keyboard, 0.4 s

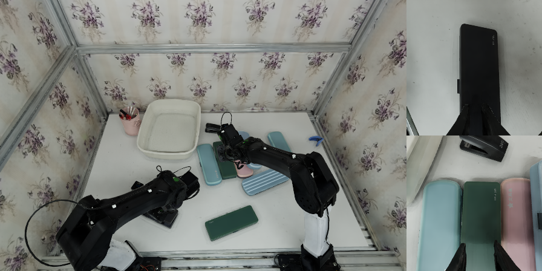R 101 799 577, -14 81 57, 97 0 23, 31. L -172 798 327, -45 86 21, 43 0 90, 12. Camera 878, 0 77 64, 100 -1 0

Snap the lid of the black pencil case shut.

R> a8 f6 w41 i1 e1 L> d2 f26 w1 q1 x1
